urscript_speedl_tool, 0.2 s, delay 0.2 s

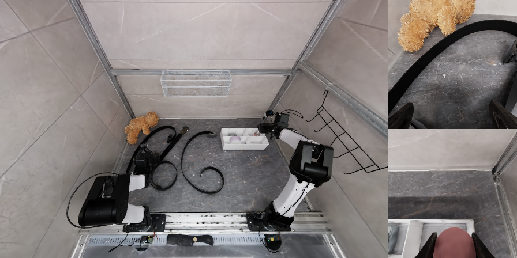R 482 668 591, -1 65 76, 100 1 0, 43. L -292 736 400, -24 51 83, 97 5 25, 94. Camera 798, 0 76 65, 100 0 0

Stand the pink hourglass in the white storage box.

speedl(in_tool([-0.022, 0.001, 0.018, 0.00, -0.02, 0.00]), a=5) # right
rq_move(167) # right
speedl(in_tool([0.000, 0.000, 0.000, 0.00, 0.00, 0.00]), a=5) # left
rq_move(1) # left
